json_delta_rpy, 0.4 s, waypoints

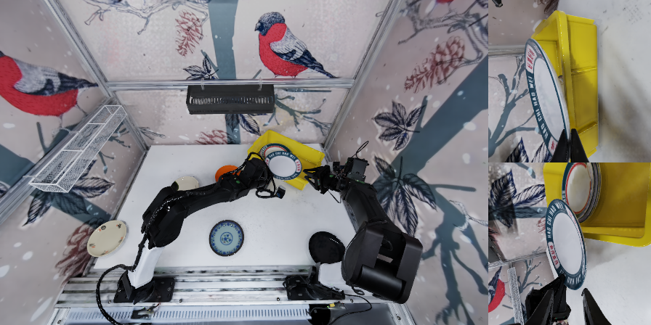R 377 -321 199, 68 56 -48, -36 -31 -88, 31. L 406 -181 152, 56 -65 -51, -36 37 -86, 4. Camera -52 -56 795, 64 0 -77, -1 -100 -1

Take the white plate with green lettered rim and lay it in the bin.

{"right": {"position": {"x": 26.8, "y": 23.8, "z": -45.0}, "rotation": {"roll": 0.3, "pitch": -0.5, "yaw": -0.3}}, "left": {"rotation": {"roll": -0.1, "pitch": -0.1, "yaw": 0.1}, "grip": 0.00}}
